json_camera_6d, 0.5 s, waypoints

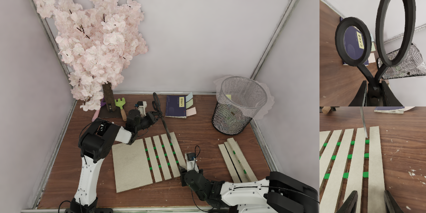R 119 292 870, -28 -24 93, 96 -12 26, 39. L -1 45 1011, 76 -36 55, 40 -41 -82, 22. Camera 888, 2 -66 -75
{"right": {"position": [0.119, 0.292, 0.870], "rotation": [-0.047, -0.962, -0.268, 0.957, -0.120, 0.263], "gripper": 0.039}, "left": {"position": [-0.001, 0.045, 1.011], "rotation": [-0.518, -0.839, 0.165, 0.400, -0.409, -0.820], "gripper": 0.022}}

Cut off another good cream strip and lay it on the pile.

{"right": {"position": [0.127, 0.312, 0.885], "rotation": [-0.122, -0.969, -0.216, 0.964, -0.168, 0.207], "gripper": 0.039}, "left": {"position": [-0.007, 0.039, 1.016], "rotation": [-0.513, -0.857, 0.052, 0.482, -0.338, -0.809], "gripper": 0.000}}
